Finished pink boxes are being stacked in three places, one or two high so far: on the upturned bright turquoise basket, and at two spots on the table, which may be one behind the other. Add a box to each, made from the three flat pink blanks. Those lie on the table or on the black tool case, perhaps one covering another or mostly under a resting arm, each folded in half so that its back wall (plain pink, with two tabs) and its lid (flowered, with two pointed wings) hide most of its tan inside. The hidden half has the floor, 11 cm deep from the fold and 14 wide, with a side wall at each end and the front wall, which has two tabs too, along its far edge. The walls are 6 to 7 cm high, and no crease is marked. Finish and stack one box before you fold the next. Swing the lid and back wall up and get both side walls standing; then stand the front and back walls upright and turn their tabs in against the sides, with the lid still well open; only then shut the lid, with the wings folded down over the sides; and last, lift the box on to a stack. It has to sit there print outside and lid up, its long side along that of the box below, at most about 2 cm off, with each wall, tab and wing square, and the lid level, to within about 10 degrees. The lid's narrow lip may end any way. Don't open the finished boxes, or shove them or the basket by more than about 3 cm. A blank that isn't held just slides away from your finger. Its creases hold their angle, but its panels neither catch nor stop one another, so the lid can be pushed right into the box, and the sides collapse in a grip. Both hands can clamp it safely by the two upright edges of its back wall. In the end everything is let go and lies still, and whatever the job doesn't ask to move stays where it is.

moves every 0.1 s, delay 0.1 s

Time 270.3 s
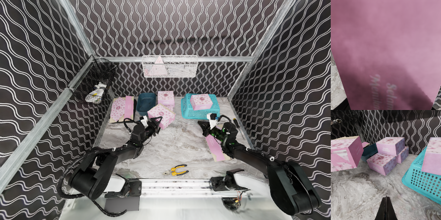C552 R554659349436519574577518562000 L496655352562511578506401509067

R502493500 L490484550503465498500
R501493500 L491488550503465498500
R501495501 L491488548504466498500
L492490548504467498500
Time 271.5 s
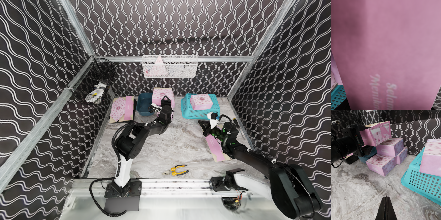C552 R555657349437519575578517561000 L502650395497503600498400503067

L494506516498491501500
L495505515498493501500
L496504515499494501500
L496504512499495501500
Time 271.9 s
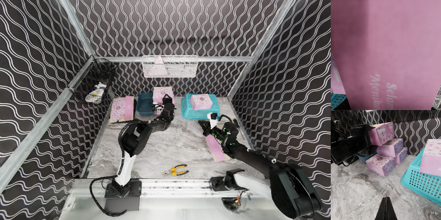C552 R555657349437519575578517561000 L504652400493504600498400504067

L494504510499495501500
L492504510499495501500
L491503511499495501500
L491503511499496501500
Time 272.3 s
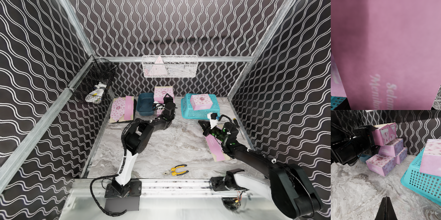C552 R555657349437519575578517561000 L505653403492504600498400504067

L491503510499496501500
L492502509499496501500
L493502507499496501500
L493501506499496501500
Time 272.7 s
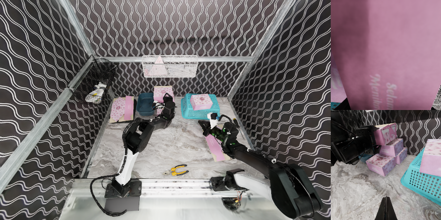C552 R555657349437519575578517561000 L504654405491504599498400504067

L493501504499497500500
L493501504500497500500
L492501504500497500500
L493501504500497501500
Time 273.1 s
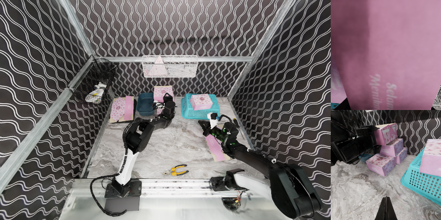C552 R555657349437519575578517561000 L504654405491505599498400504067

L494500503500497500500
L496499502
L498499500
hold
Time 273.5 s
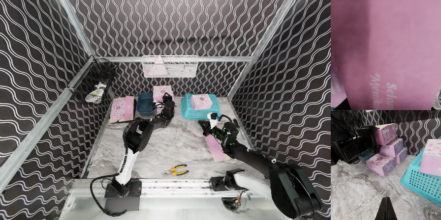C552 R555657349437519575578517561000 L503654406489504599498400504067

hold
hold
hold
hold
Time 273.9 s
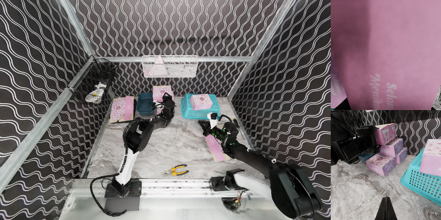C552 R555657349437519575578517561000 L502654406488505599498400504067

hold
L503503505497500500500
L506507510495500499500
L509509516492501499500
L510513518488501499500
L510513518485501500500
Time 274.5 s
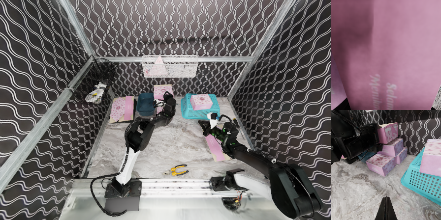C552 R555657349437519575578517561000 L504654410488508599497400507067

L509512517484501500500
L506511512484501501500
L504512509485501501500
L502514504486502502500
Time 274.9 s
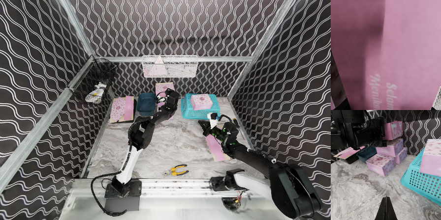C552 R555657349437519575578517561000 L508652416488518598495402517067

L501514503489502502500
L499511501491501501514
L499507501494501501509
L499506501494501500512
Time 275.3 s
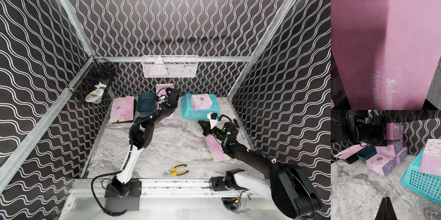C552 R555657349437519575578517561000 L508652417488526596496403525075

L499508501493501500507
L498513501489501500514
L498518500485501499509
L496523498481501499505
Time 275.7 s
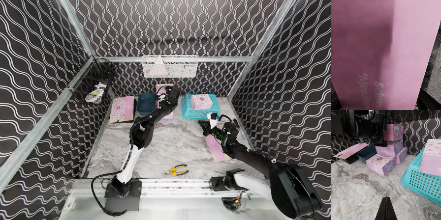C552 R555657349437519575578517561000 L508652418488530595496405530090

L495527495478502499500
L498519496480502500500
L501510497483501501500
L503506495487501502500
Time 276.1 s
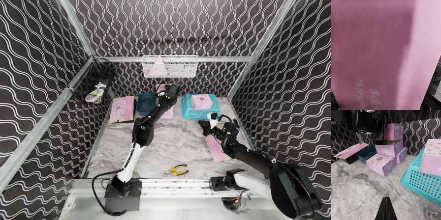C552 R555657349437519575578517561000 L508651420489542590493409541093

L502511489488501503500
L500523484487501505500
L501522486490501504500
L502518488493501502500
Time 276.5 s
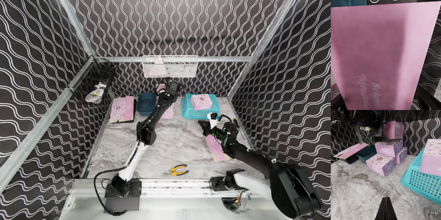C552 R555657349437519575578517561000 L507650419489547588494412546093

L501513491496501501500
L502508492497501501500
L503488494
L504491496
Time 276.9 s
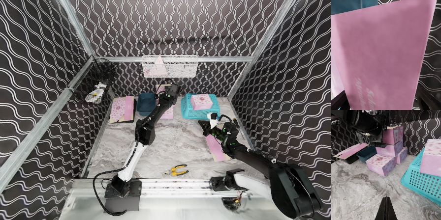C552 R555657349437519575578517561000 L506656417487551585496414551093

L504492496
L504493496
L504492497
L503491497
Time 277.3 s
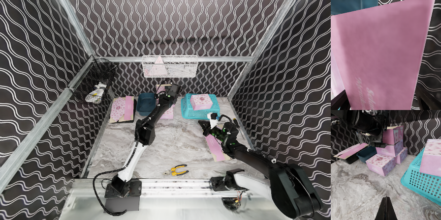C552 R555657349437519575578517561000 L506657417487551585496414551093

L503491497
L503491497
L501493498
L499496499
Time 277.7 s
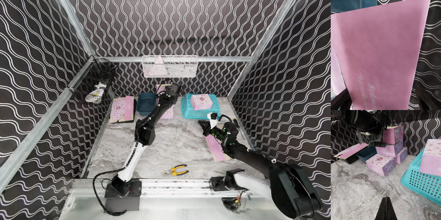C552 R555657349437519575578517561000 L508655416489551585496414551093

L497499500
L497502500
L497502500
L498502500
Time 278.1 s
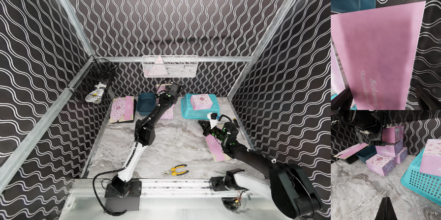C552 R555657349437519575578517561000 L508654416489551585496414551093

hold
hold
hold
hold
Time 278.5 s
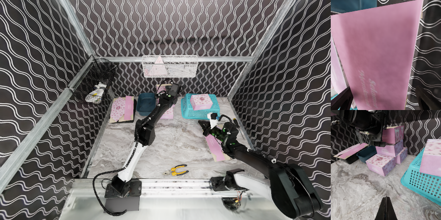C552 R555657349437519575578517561000 L508655416489551585496414551093

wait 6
L500492503504500499500
L502485505508500498500
L502482503513500499500
L502479501517501500500
L502480499520502501500
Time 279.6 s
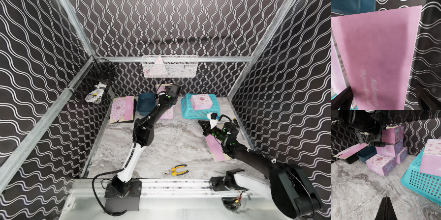C552 R555657349437519575578517561000 L507655415489549587496413549093

L505477500523503500500
L506477499524503499500
L506479497524504499500
L504481496522504499500
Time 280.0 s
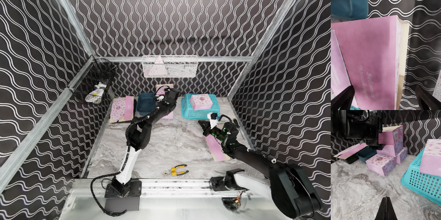C552 R555657349437519575578517561000 L506654412490535593499407536093

L503482496520504499500
L504481498517503499500
L504484499514502499500
L504488499511502499500
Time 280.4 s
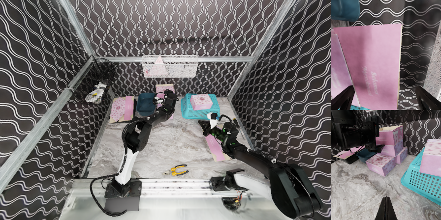C552 R555657349437519575578517561000 L505654410493522597500403522093

L504494498508502499500
L504498497507502499500
L504499498506502500500
L505497499505502500500
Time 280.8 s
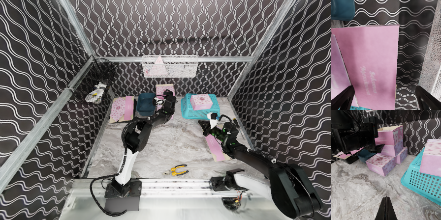C552 R555657349437519575578517561000 L505654409494516598500401516093

L505495500504502500500
L505495501503501500500
L505497500
L505498500
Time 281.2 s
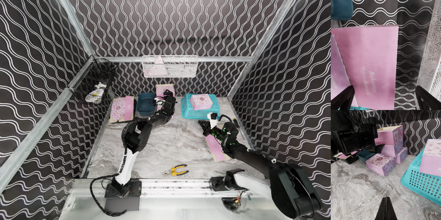C552 R555657349437519575578517561000 L505653409494514599500401514093

L505498500
L504499501
L503500501
L501501501
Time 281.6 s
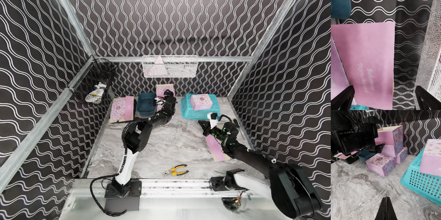C552 R555657349437519575578517561000 L506652408494513599500401513093

L501502501
L501502501
L501503501
L501503501
L501502501
L501502501
L501503501
L501502501
L501502501
L501502501
L501503501
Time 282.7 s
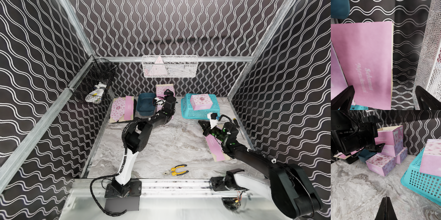C552 R555657349437519575578517561000 L506652408494512599500401512093

L500503501
L500504500
L500504500
L500504500
L500504500
L498503493
L496501485
L492500483500508500500
L489492483502516498500
